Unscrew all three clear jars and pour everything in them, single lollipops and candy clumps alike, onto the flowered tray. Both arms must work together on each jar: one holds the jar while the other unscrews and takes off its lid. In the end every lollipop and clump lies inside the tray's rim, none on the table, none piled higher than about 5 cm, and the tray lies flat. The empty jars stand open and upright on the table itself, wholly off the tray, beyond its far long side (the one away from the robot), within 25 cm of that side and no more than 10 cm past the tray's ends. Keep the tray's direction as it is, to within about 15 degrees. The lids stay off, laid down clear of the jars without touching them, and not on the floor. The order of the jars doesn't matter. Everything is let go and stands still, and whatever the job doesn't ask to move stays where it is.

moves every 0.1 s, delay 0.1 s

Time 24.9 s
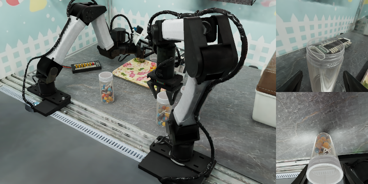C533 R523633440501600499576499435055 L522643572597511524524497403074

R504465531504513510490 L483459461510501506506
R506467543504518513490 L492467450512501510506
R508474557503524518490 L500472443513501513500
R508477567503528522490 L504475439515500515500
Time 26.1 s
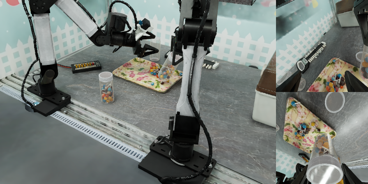C533 R537620495464590524495524403055 L522616519594525524512543410079

R504482560507526520490 L503518494509493511500
R503483546506519516490 L506513504506494508500
R500485528505511511490 L504509508504495505500
R499485518505506508490 L500505505503496504500
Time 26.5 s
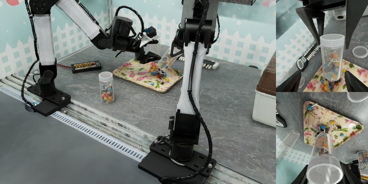C533 R539619511460584537467524409055 L524620515590531529510551414079

R499487513505503506490 L498503502502498503500
R499488511505501504490 L497502501502498502500
R499488511505500504490 L498502501
R499488511505500503490 L498502500
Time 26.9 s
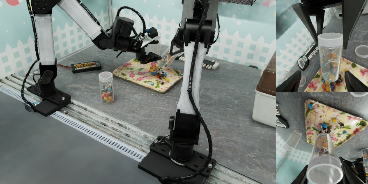C533 R539618512459583538463523410055 L524621516590532531511552415079

R500490509505500503490 L498502501
R500495505503500502490 L498502500
R500498502 L499501499
hold
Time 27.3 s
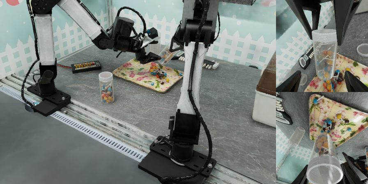C533 R539616515457580542462526411055 L524621517589532533512553416079

hold
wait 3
L510502502500501499500
R500501500500499499490 L520505505500502498500
R500501500501498499490 L532508509500503496500
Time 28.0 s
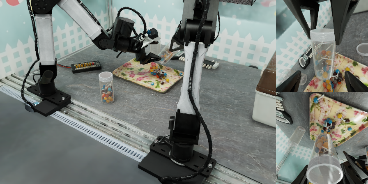C533 R539615515456579542462526411055 L525622517588533533511553416079

R500501500501498498490 L538509511500503495500
R500501499501497498490 L530504508500503495500
R500501499501497498490 L519497506501502494500
L509492504501501495461
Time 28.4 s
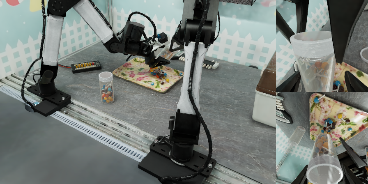C533 R539615515456579542463527411055 L534627518589533531510553416079

L506493503501501496461
L505496502500501497479
L505497501500502497487
R500500501503495497490 L505497500500502497488
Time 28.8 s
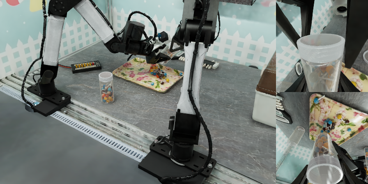C533 R539616515456580541464527411055 L535626519589531532511554416053

R500500501506491495490 L505497500500502497488
R501499500513478488490 L505497500500502497490
R501499499519466481490 L503497500
R500499498525454474490 L502498499
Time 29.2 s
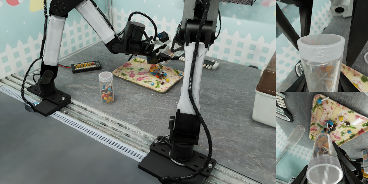C533 R540616515457580542473533410055 L536626520590530532512554417052

R499498497529447471490 L501498499
R500497496531443468490 L501499498
R501496495531444468490 L501500497
R503492493530445469490 L500500498
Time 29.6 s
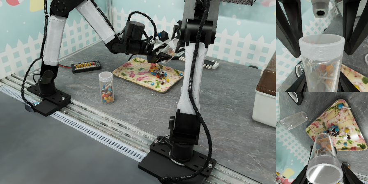C533 R540615515456579542517553417055 L536625520591528531512553416052

R503489491529446470490 L500502498
R506483486523456475490 L495504500501499504490
R509478483517467480490 L490505502503498507490
R507487473508474482490 L474512503506496516490
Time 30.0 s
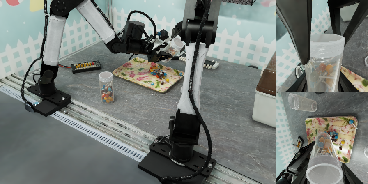C533 R541614513456580541567560455055 L537623519592526530512553416051

R506494465502480482490 L459519505509494524490
R504511455493486480490 L443524509513491531490
R501529447487491477490 L435523511517489533490
R498550442481493476490 L432525513519488535490
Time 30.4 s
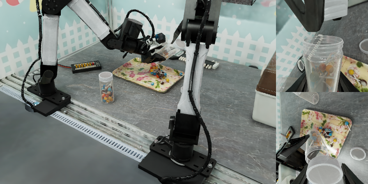C533 R543615506462586535583548472055 L528627519585541533502560420052

R495562443479493475490 L429530514520488537490
R498564452482494476490 L430534512519489537490
R503562458485495477490 L430534513519489537490
R506556466489497478490 L441527512516490530490
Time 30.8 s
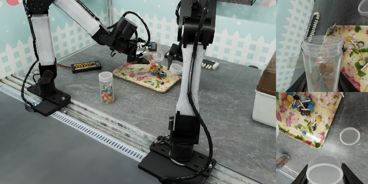C533 R539636488478597510593524473055 L512633521568557546487571431051

R506552471492497480490 L452518511514491524490
R506545479494499484490 L466509510510493515490
R506540484496500487490 L475503508508494510490
R507530490497502491490 L480500507506495506490
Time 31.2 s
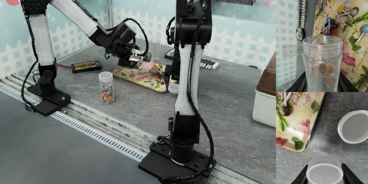C533 R539652480493600501597507479055 L502639522553565554475573436051

R505523491497503494490 L483499506505496504490
R504513492497503495490 L485499506505496503490
R503508491497503496490 L485499505505496503490
R502507488496503497490 L488499505504496503490
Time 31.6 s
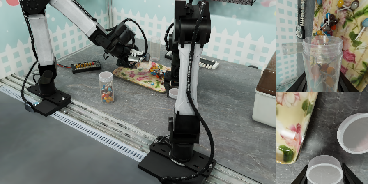C533 R540657481497600503598503479055 L500639523551565556474574438051

R501507486495503498490 L492499504503497502490
R501507485495503498490 L496500502
R501507485495503498490 L498501501
R501506487495503498490
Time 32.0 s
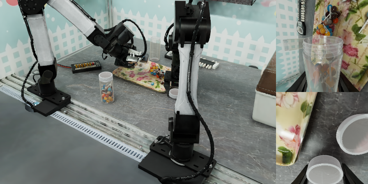C533 R540657481498600503598503478055 L498638524549564559475575439051

R500502492497502498490
R500501495
R500501496
R500500497
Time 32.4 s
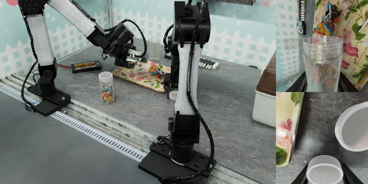C533 R540659479500600500597500476055 L498638524548564560475576440052

R500500498
hold
hold
hold
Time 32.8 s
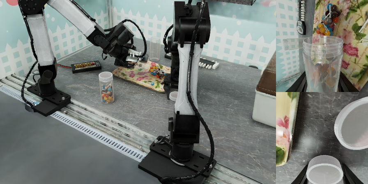C533 R540659478500600499597499476055 L498638524548564560474576440052

hold
L500501499501501502490
L500503500501501503490
R500500500500499501514 L500506500504501507490
R500500500500499501514 L499508501506501511490
R500497500500500501511 L499511502508501515490
R500495500 L500510504510500517490
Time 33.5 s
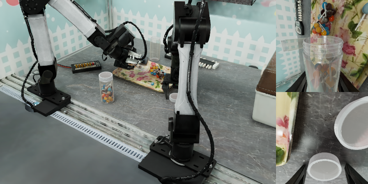C533 R540659478500600499597499476068 L497640523545565561469575442052

R500484500 L502505505511500517490
R500472502 L502501505511500517490
R498458503 L501498505511499516490
R495446505504500500500 L500496505511498516490
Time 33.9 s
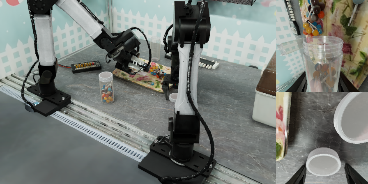C533 R540657476500600495597499476068 L498643523537566565456574449052

R490448500505500500510 L499496505511498516490
R485456494504500500510 L497496505510498517490
R483466489502501500506 L495496505510498516490
R484472490 L494496506509498515490
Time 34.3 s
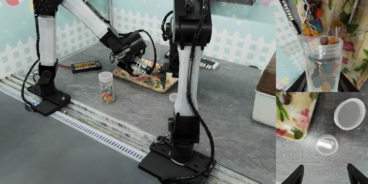C533 R537645475500600498597499477078 L499641523528565571447572456052

R484472491 L492496506508499514490
R484471492503502501500 L491495507508499513490
R483469493504502501500 L491495507507499512490
R483469494504502501500 L492495506507499512490
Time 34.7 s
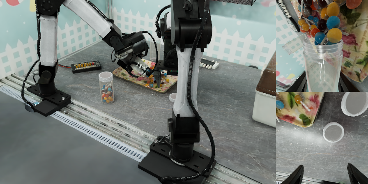C533 R531640471500600495598499478078 L498640524522562575440569460052

R482469494505503501500 L492494506507499512490
R482470493505503501500 L491493507507499512490
R483470492504503501500 L488491508507499513490
R483470493504503501500 L487489508506499513490
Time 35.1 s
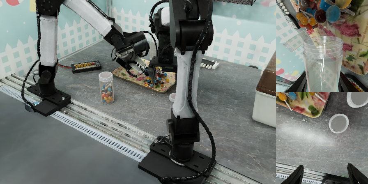C533 R526634467500600496598499478078 L496638525518560578435567463052

R479471495504503501500 L484485510504499508490
R474472496504503501500 L481480513501499502490
R460475502504503501500 L481475523493499488490
R449477508505504502500 L480474534485499476490
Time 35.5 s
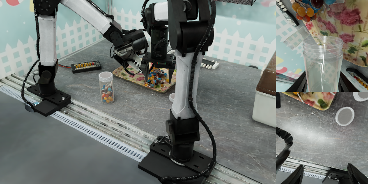C533 R518628465501600496598499478078 L493634527516559579432565465052

R438482515504505502500 L493483549476500464490
R434490518502506502500 L511492558471503456490
R430494520501507501500 L528500563467507451490
R427493520502507501500 L538503563466510448490
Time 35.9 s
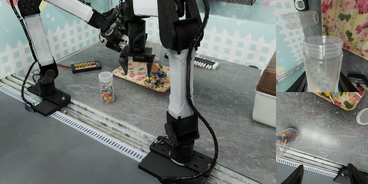C533 R498624469500600499598500480078 L485627547530567568462574444052

R432491519502508502500 L544502559467512447490
R439491517502507502500 L549494557469512444490
R458492512501507501500 L554484556470510442490
R470494509500506500500 L555480557470509440490
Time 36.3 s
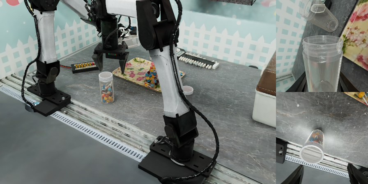C533 R474623475498600502598502478078 L490634570560565547496561421051

R486495503500505500500 L563483551470508442490
R495495502500504500500 L567486545471507444490
R500496500500503500500 L566488534473507449490
R499495502 L562486528476506454490
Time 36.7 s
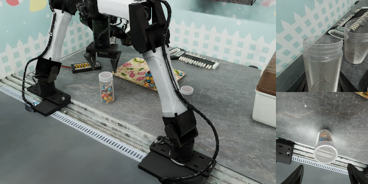C533 R469623476499600501597501475078 L506638590587537532522529407051

R498495503 L548482518482505463490
R498495504 L537480512487505471490
R498497503 L521480505493504481490
R499499502 L510484503497503488490
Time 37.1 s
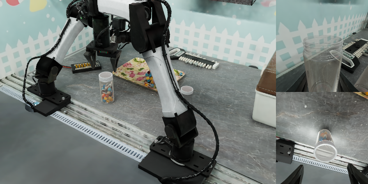C533 R469622476498600501597502474078 L521638597596512527527503404051

L503492500498502493490
L502498500499502496490
L502501500500502497490
L502503500500502498490
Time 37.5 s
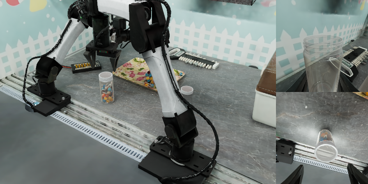C533 R469622476498600501596502474078 L523634597596505526526499404051

L501504501
L500504500
L500501500
hold
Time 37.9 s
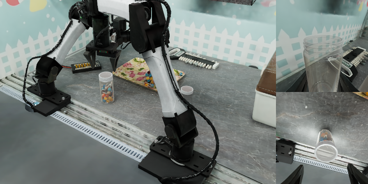C533 R469622476498600501596502474078 L523635597597504525525498403051

hold
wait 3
R502505501 L500504501
R504509503500500499500 L500508501
R506519504499500499500 L500515500
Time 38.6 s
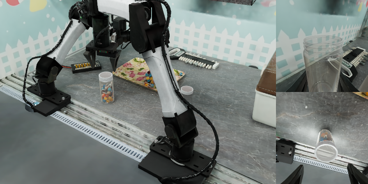C533 R469622476498600501596502474078 L523635597597504524524498403051

R508527505498500498500 L500522500
R509531505 L500523500
R506529506499500499500 L499521500
R502523504 L500513500
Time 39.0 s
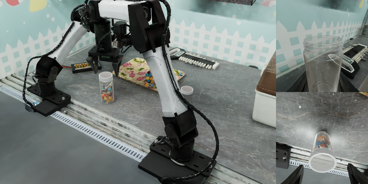C533 R471629477500600499596499472078 L523642597597505524524497403051

R500516504 L500505501
R500511503501498500462 L500500501502500499523
R500509501500499500462 L500499501501500499523
R501507500500499500480 L497495499501500500516
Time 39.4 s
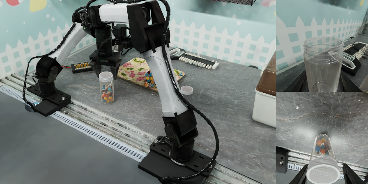C533 R471632478500600499596500472058 L523644597597504524524498403065

R501507500500499500486 L494491498
R500502499500499500486 L484483494
R499496499500499500486 L474473491
R503484501500503502490 L466460479503500502500
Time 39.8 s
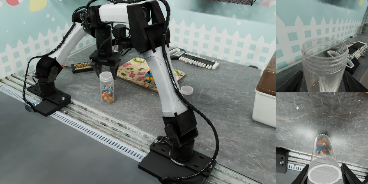C533 R471632478500600499596500472055 L522645595597506523524496403073

R508471504501507505490 L464448471508500502500
R525463514501519511490 L471448451513500505506
R541460521501529516490 L479454437516501508506
R557456527501539521490 L484463431517500510500
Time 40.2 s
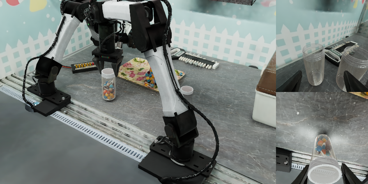C533 R475629481496600499593503463055 L510634585597509524524500403077

R563454528502544524490 L490469429517500511500
R557459528503543525490 L489475429516499513500
R550466528502542525490 L485480429516497515500
R549475530502542526490 L485484432515496515500
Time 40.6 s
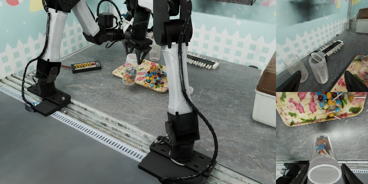C533 R500619492480598505563517425055 L508622560597513522519518404079

R548480532503542527490 L487489435514495516500
R551483534504544527490 L497500439513494517500
R554483537505545527490 L505511439512494518500
R550483538506543526490 L517522444512493519500
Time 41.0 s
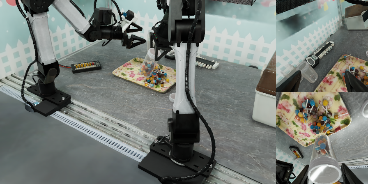C533 R521619502466592517517523404055 L509612535596518523515536408079

R545485539507541525490 L523529450512491519500
R531488532506531521490 L524528469510490517500
R519492526505523517490 L525522487509489513500
R504493518504512513490 L518515506507490508500
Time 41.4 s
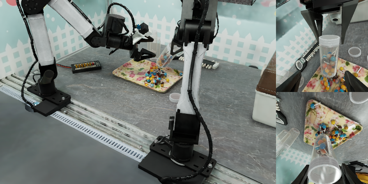C533 R539617511461585536471526408055 L520618513593529523507547412079

R496493511504505509490 L511511512505491505500
R494493507504502507490 L503507510504494504500
R494493505504500505490 L500502507503496502500
R494493505504500504490 L498498506502497501500
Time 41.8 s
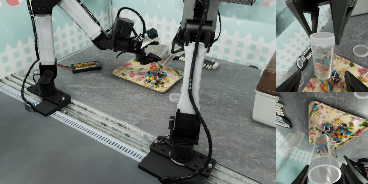C533 R540617514460583539462524411055 L524622515590533530510551415079

R494493504504499504490 L497499504502498501500
R496493503503499503490 L497499503
R497494502503499502490 L497499503
R498495501 L498500503
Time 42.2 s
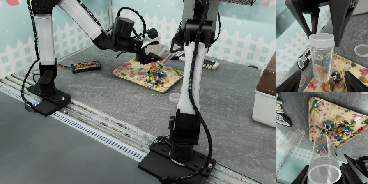C533 R539617515457581541462525411055 L524622516589532531511552415079

R499496501 L498499502
R500496500
R500496499
R500496499
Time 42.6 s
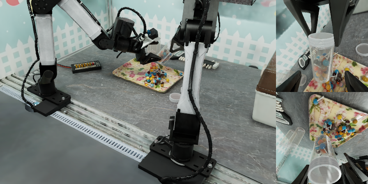C533 R539617515456580541462525411055 L524622516589533532511553416079

R500497499 L499498499
R500497499 L500498499
R501497499 L500497500
R501496499 L499497500
R501497499 L500497500
R500497499 L500498499
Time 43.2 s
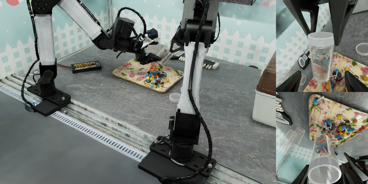C533 R539616515456580542462525411055 L524622516589533532511553416079

R500498500
hold
hold
hold
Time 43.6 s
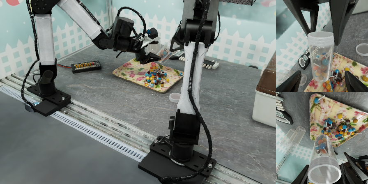C533 R539616515456579542462526411055 L524621516589533532511553416079

L508503504
L517506508
L528509512
L534516515
L525515513
L516511508
